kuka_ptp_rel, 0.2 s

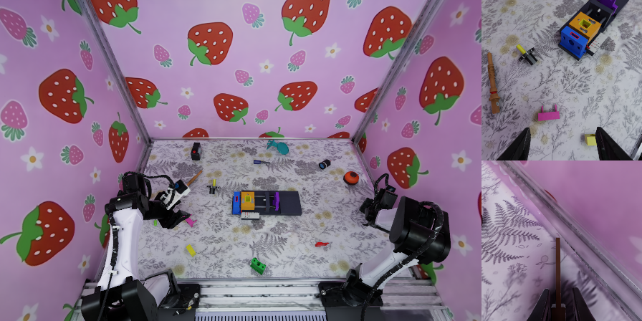R joints -29 99 32 23 8 7, 324 -517 18, 55 -47 -69, -64 -76 1, 22. L joints 17 64 54 -63 39 63, 238 270 183, 41 -53 -74, -79 -61 1, 64. Camera -123 66 883, 64 0 -77, -1 -100 0

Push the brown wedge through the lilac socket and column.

R: PTP_REL {A1 0.00, A2 1.47, A3 0.84, A4 0.41, A5 0.13, A6 -0.04}
R: GRIP(21.5)
L: GRIP(64.2)
